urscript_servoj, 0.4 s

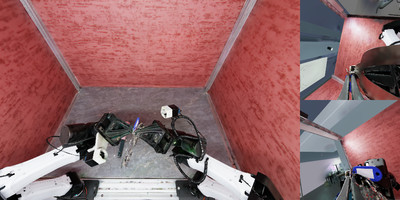R joints 46 63 34 81 -41 68, 106 -34 448, -14 80 58, 83 41 -37, 2. L joints -46 68 45 69 48 44, 115 -1 454, -21 -86 47, -25 -42 -87, 2. Camera -53 -61 798, 64 -1 -77, 0 -100 1
servoj([0.8049, 1.1040, 0.6020, 1.4110, -0.7104, 1.1810]) # right
rq_move(249) # right
servoj([-0.8029, 1.1847, 0.7790, 1.2068, 0.8350, 0.7763]) # left
rq_move(250) # left

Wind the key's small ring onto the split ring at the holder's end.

servoj([0.8086, 1.1187, 0.5991, 1.4032, -0.7060, 1.1954]) # right
rq_move(255) # right
servoj([-0.8002, 1.1888, 0.7738, 1.2303, 0.8453, 0.7727]) # left
rq_move(255) # left
